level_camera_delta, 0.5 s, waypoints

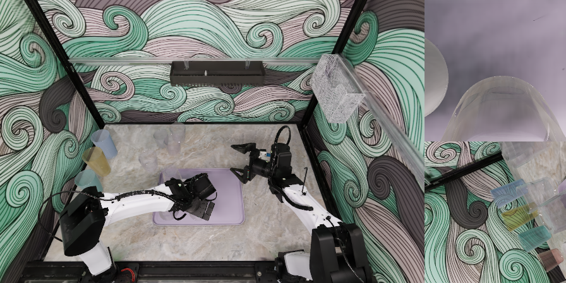R 77 654 472, -81 25 53, 0 91 -42, 96. L -65 806 353, 13 94 32, 92 1 -38, 96. Camera 877, 0 76 65, 100 1 0

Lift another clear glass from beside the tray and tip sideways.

R500500500500500500501 L464419525505496497501
